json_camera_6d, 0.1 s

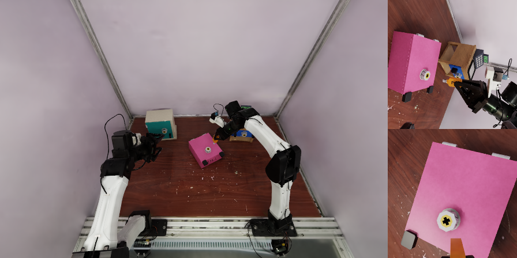R 126 45 856, -52 44 73, 65 -35 67, 9. L -153 65 703, 56 -25 79, 24 -86 -45, 69. Camera 873, -2 -64 -77
{"right": {"position": [0.126, 0.045, 0.856], "rotation": [-0.552, -0.828, 0.104, 0.653, -0.351, 0.671], "gripper": 0.009}, "left": {"position": [-0.153, 0.065, 0.703], "rotation": [-0.789, -0.445, 0.423, 0.244, -0.860, -0.449], "gripper": 0.069}}

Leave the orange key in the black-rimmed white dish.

{"right": {"position": [0.155, 0.019, 0.858], "rotation": [-0.204, -0.917, 0.342, 0.786, 0.055, 0.616], "gripper": 0.000}, "left": {"position": [-0.153, 0.065, 0.703], "rotation": [-0.790, -0.445, 0.422, 0.244, -0.859, -0.449], "gripper": 0.070}}
